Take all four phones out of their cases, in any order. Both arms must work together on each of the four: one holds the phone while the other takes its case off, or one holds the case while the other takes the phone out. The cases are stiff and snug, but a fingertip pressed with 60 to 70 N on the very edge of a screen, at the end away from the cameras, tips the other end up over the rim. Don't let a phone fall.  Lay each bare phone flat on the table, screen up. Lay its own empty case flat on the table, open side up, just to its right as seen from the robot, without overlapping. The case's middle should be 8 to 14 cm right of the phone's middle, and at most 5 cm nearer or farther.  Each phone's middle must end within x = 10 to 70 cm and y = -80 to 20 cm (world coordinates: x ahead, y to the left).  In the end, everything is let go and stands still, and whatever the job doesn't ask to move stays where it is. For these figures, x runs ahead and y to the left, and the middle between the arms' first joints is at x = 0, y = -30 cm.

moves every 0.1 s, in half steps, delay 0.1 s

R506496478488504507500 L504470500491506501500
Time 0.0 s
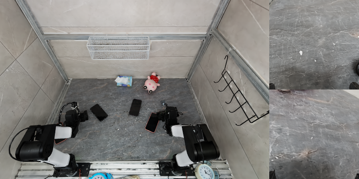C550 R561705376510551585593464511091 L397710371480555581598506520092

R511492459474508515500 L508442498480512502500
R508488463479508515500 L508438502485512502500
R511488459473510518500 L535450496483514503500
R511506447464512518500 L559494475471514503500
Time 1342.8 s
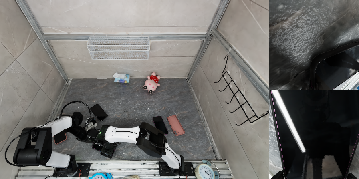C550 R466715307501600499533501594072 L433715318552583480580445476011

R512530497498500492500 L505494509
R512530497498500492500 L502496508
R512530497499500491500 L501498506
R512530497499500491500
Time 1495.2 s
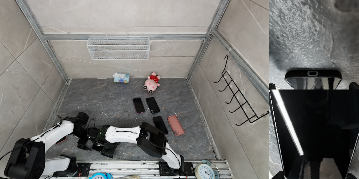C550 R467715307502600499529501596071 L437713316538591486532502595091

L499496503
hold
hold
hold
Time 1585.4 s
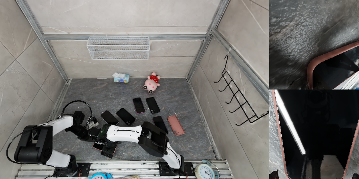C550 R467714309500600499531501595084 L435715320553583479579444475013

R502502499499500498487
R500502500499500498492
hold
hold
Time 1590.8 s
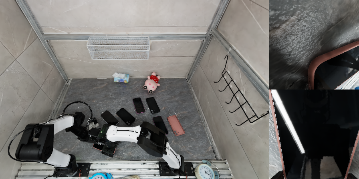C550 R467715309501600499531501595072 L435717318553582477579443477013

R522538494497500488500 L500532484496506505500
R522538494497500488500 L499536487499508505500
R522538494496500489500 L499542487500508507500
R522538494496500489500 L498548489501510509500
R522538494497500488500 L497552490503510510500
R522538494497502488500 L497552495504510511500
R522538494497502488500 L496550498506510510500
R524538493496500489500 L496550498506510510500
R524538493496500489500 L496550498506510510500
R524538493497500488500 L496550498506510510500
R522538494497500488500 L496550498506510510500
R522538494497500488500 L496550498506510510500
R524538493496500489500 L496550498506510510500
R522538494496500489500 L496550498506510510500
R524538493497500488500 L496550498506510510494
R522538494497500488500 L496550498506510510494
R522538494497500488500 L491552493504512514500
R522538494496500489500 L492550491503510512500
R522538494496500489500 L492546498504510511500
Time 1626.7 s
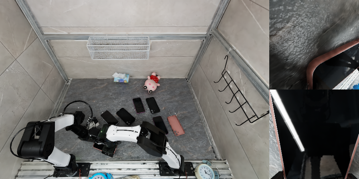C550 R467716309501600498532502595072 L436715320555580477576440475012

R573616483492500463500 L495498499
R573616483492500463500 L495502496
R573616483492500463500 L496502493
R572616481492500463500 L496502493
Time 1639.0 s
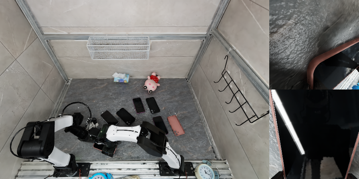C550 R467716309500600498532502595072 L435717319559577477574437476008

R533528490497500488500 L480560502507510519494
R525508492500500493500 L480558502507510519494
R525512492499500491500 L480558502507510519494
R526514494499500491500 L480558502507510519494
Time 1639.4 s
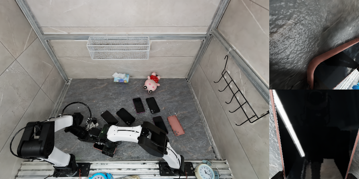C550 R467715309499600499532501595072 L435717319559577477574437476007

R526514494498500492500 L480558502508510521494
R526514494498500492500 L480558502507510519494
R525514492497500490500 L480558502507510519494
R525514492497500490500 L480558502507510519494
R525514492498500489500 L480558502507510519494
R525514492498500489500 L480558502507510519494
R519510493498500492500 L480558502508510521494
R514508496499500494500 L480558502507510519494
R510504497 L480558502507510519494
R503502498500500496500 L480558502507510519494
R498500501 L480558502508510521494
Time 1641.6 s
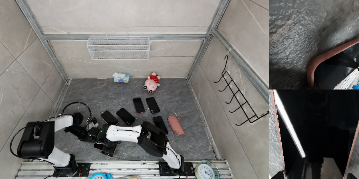C550 R467714309500600499532501595072 L436717319559577477573437476007

L480560502508510521495
L480560502508510521495
L480558502508510521495
L480558502508510521495
L480560502508510521495
L480560502508510521495
L480558502508510521495
L480560502508510521495
L480560502508510521495
L480560502508510521495
L480558502508510521495
L480560502508510521495
L480560502508510521495
L480558502508510521495
L480558502508510521495
L480560502508510521495
L480560502508510521495
L480560502508510521495
R499500498500500500515 L485544502505508516514
R501498497500502500515 L491530501503506510510
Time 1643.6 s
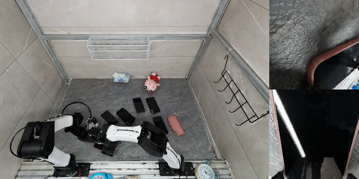C550 R467714309501600499532501595078 L436717319559577477573437476008

R501498497500502500509 L495516499501504506507
L493510492497504506500
L495504491497504506500
R502500499 L491502493500502512500
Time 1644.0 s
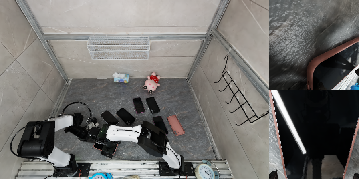C550 R467714309501600499533501594086 L436717319561576477572435477015

R502502499 L490496494503502517500
R502504499 L490494499505500520495
R502506499 L494492506504498519495
R502508499 L495494507500496516500
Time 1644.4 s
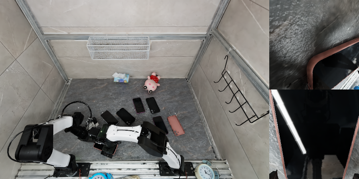C550 R467714309501600499533501594086 L436715319555581480576441473010

R502508499 L495496507498496513500
R502514499 L495498507499496510500
R503518498 L497498506501498506500
R503518498 L497498506
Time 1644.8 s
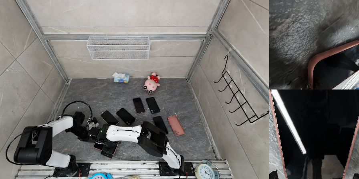C550 R467715309500600499533501594086 L435716319552583479579444475010

R505518497 L497498506
R505516497 L497498506
R506516499 L497498506
R506516499 L497498506
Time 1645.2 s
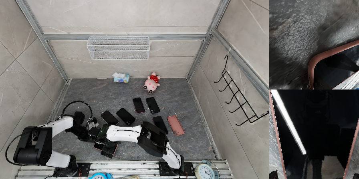C550 R467715309500600499533501594086 L435716319552583480579444475010

R506516499 L497498506
R505512497 L499498505
R503510498 L500496507
R502508499 L500496507
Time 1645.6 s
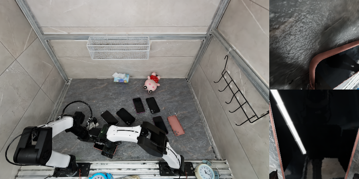C550 R467716309501600499533501594086 L435716319551584480580445475010

R502506499 L501496506
R502506499 L502498503
R502506499
R502504499
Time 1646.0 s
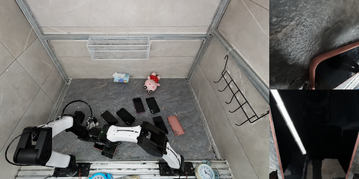C550 R467716309501600499533501594086 L435715319551584480580446475010

hold
hold
hold
R502500499500498500486
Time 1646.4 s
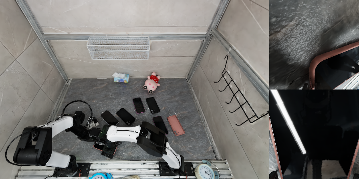C550 R467717309501600499533501594086 L435715319551584480580446475010

R500500500500498500486
R500500500500500500492
hold
hold
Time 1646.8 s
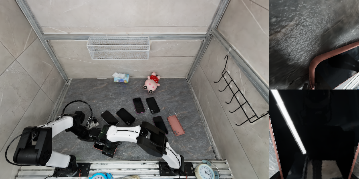C550 R468717309501600499533501594074 L435715319551584480580446475010

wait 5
R500498500501500502511
R500498500501500502511
R500498500500500500507
hold
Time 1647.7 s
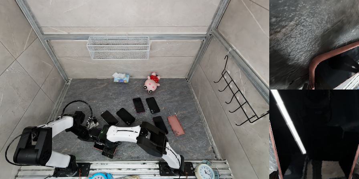C550 R468717309501600499533501594084 L435715319551584480580446475010

hold
R497496499
R496496500
R496496500
R496496500
R496496500
R496496500
R496496500
R497498502
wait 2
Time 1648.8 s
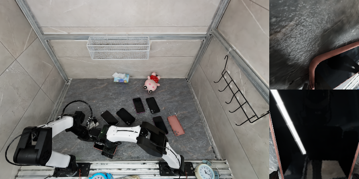C550 R467717309501600499533501594084 L435715319551584480580446475010

hold
R500494500
R500488500
R500486500
R504486500
R506490499
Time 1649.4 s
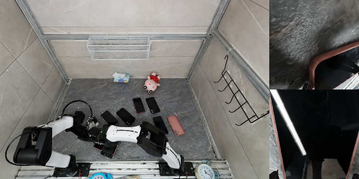C550 R466716309500600499533501594084 L435715319551584480580446475010

R506490499
R506492499
R504492500
R504494500
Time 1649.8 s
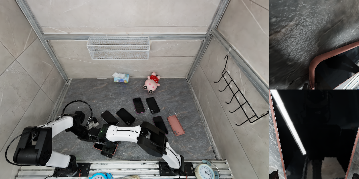C550 R466715309500600499533501594084 L435715319551584480580446475010

R506494499
R504494500
R503494501
R502494499
R500494500
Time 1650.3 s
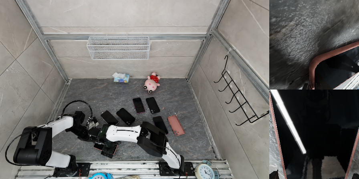C550 R467715309501600499533501594084 L435715319551584480580446475010

R500494500
R500494500
R498494501
R500496500
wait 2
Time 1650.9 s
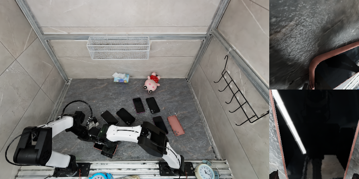C550 R467714309501600499533501594084 L435715319551584480580446475010

hold
R500502500500500500487
R500502500500500500487
R500502500500500500492
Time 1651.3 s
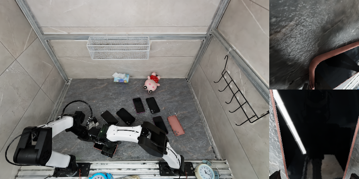C550 R467714309501600499533501594076 L435715319551584480580446475010

hold
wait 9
R504502500
R506500499500498500500
R506500499
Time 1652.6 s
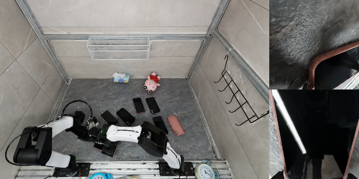C550 R468715309502600499533501594072 L435715320551584480580446475010

hold
R497494502
R497496502
R497496502
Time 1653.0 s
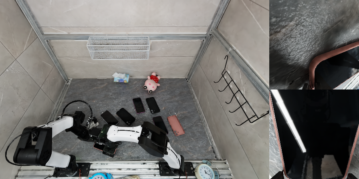C550 R469715308502600499533501594072 L435715320551584480580446475010

R497496502
R497498502
hold
hold
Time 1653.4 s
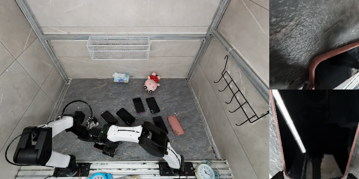C550 R468715308501600499532501595072 L435715320551584480580446475010

hold
R500502500
R500506500
R500510500
R500512500
R506518499498500497500
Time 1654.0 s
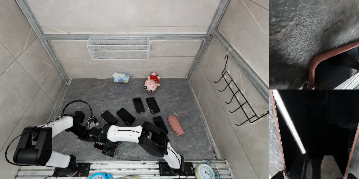C550 R468715309500600499532501595072 L435715320551584480580446475010

R510522497
R513524495498500492500
R513526495498500492500
R518530494496500489500
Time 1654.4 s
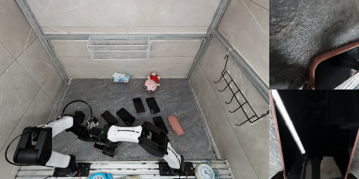C550 R468715309500600499532501595072 L435715320551584480580446475010

R520534495496500489500
R519534493496500489500
R519534493496500489500
R519534493496500489500
R519534493496500489500
R518534492496500489500
R518534492496500489500
R519532493496500489500
R519532493496500489500
R510516497499500494500
R502502499499500498500
R502498499
R502494499
R500494500
R497494499
R497494499
R497496499
R498496501
R498496501
R497496499
R497496499
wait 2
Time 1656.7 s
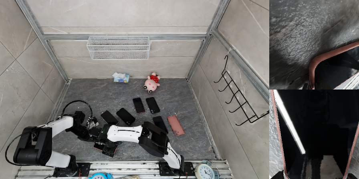C550 R468714309500600499532501595072 L435715320551584480580446475010

hold
hold
hold
hold
hold
hold
hold
hold
hold
R499502503
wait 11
R500502500
R500504500
R500508500
R502510499
R506516499501502497500
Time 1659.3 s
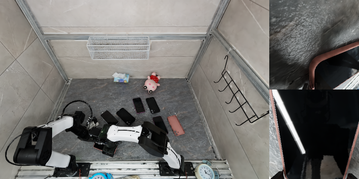C550 R468715309500600499532501595072 L435715320551584480580446475010

R510518497500502496500
R512520497499502494500
R516526495498500492500
R519530493498500489500
R522534494498502489500
R522534494498502489500
R521534492498502489500
R521532492498500489500
R521532492498500489500
R521532492498500489500
R521532492498502489500
R521532492498502489500
R521532492498500489500
R511518496499500494500
R503502498500500500500
R503498498
R505496497
R505496497
R505496497
R503496498
R503496498
R503496498
R503496498
R503496498
R503496498
R503498498
R503498498
hold
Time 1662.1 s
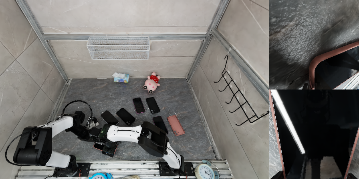C550 R467715309500600499532501595072 L435715320551584480580446475010

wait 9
R499498498
hold
hold
hold
hold
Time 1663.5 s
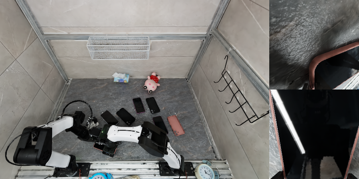C550 R468715309500600499532501595072 L435715320551584480580446475010

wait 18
R500502500
hold
R500506500
R500510500
R503514498501500497500
R510520497499500494500
R511524496499500494500
R516528495498500492500
R518534494498500489500
R522538494497500488500
R520536495497500488500
R520536495497500488500
R519536493497500488500
R519536493497500488500
R519536493497500488500
R518534494498500489500
R518534494497500490500
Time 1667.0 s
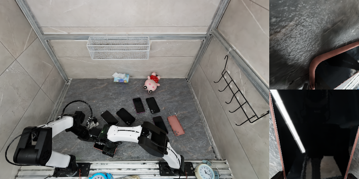C550 R468715309500600499532501595072 L435715320551584480580446475010

R518532494497500490500
R518532494497500490500
R510516497499500494500
R502500499500500500500
R502498499
R502494499
R502494499
R500494500
R500496500
R498496501
R498496501
R498496501
R498494501
R498496501
R498496501
R498496501
R497496499
R497496499
R497496499
R497496499
R497496499
R497496499
R497496499
R497496499
R497496499
R497496499
R497496499
R497496499
R497496499
R497496499
R497496499
R497496499
R497496499
R497496499
R497496499
R497496499
R497496499
R497496499
R497496499
R497496499
R497496499
R497496499
R497496499
R499496498
R497496499
R497496499
R497496499
R497498499
R499502498
R497504499
R502510496499500498500
R507516496
R509518495499500494500
R513524495498500492500
R515528494498500492500
R518532492497500490500
R518532492497500490500
R517532493497500490500
R518532492497500490500
R518532492497500490500
R518532492497500490500
R518532492497500490500
R518532492497500490500
R518532492497500490500
R509516495499500494500
R501500497500500500500
R501494497
R501488497
R502488499
R499490498
R497490499
R497490499
R497490499
R497490499
R497490499
R497490499
R498490501
R498492501
R497492502
R495492503
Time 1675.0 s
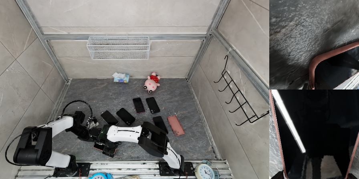C550 R468715308501600499532501595072 L435715320551584480580446475010

R495492503
R495492503
R495494503
R497494502
R497494502
R497494502
R497494502
R498496501
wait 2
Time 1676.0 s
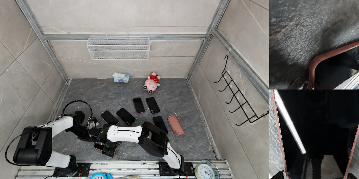C550 R468714308500600499532501595072 L435715320551584480580446475010

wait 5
R503504501
R505506501
R504506500
R504506500
R504506500
R504504500
R503506498
R503504498
R503504498
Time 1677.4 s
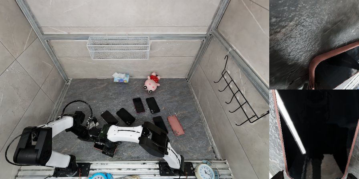C550 R468714308500600499532501595072 L435715320551584480580446475010

hold
hold
hold
hold
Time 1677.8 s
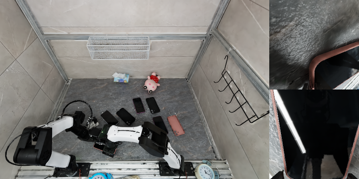C550 R468714308501600499532501595072 L435715320551584480580446475010

hold
R499500503
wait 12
R500504500
R500506500
R500510500
R500512500
R506518499500500496500
R512524497499500494500
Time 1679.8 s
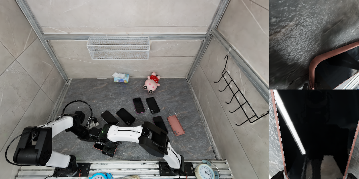C550 R467714309500600499532501595072 L435715320551584480580446475010

R514526496498500492500
R516530495497500490500
R516532495497500490500
R518536494497500488500
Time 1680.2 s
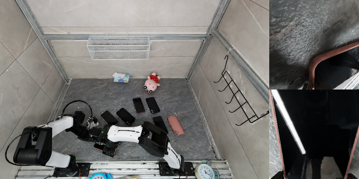C550 R468715309500600499532501595072 L435715320551584480580446475010

R518534494497500488500
R518534494497500488500
R518534494497500488500
R518534494497500488500
R516534495497500488500
R516532495497500490500
R514532496497500490500
R516532495497500490500
R516532495498500489500
R508514498499500494500
R500498500500500500500
R500494500
R498490501
R498490497500500500508
R494490494500500500508
R494492494500500500505
R494494494
R494494494
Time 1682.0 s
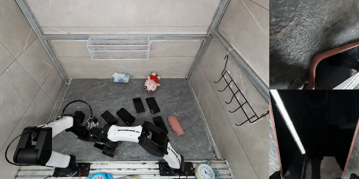C550 R468715309501600500532500595079 L435715320551584480580446475010

R494494494
R494494494
R494494494
R494494494
R495494496
R496494498
R497496499
